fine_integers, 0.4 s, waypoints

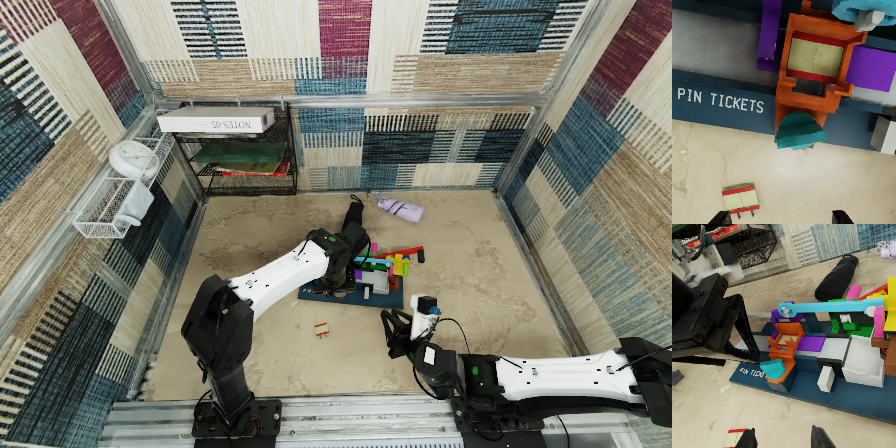R 181 -57 168, 87 43 -26, 30 -86 -42, 29. L 280 71 121, 19 -3 -98, 5 -100 4, 50. Camera -109 69 863, 63 0 -78, -2 -100 -1
18129,-5722,16756,-21420,-148,-14784,2920,27974,7060,12051,30919,787,2928,4960

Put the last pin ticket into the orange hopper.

18125,-5716,16764,-21401,-138,-14778,2900,21882,10040,5612,31188,3427,2608,4986
